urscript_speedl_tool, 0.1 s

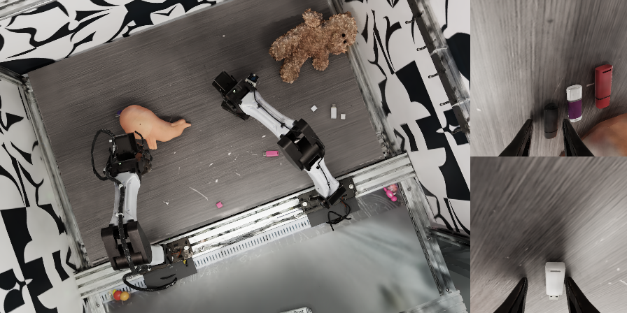R 3 1376 239, -4 100 0, 88 3 -48, 41. L -337 1367 69, -9 98 19, -41 -22 89, 33. Camera 1389, 0 100 5, 100 0 0

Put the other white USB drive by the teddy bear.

speedl(in_tool([0.004, -0.053, -0.035, 0.27, 0.03, -0.04]), a=5) # right
rq_move(139) # right
speedl(in_tool([-0.039, -0.108, -0.154, 0.01, -0.05, 0.62]), a=5) # left
rq_move(137) # left
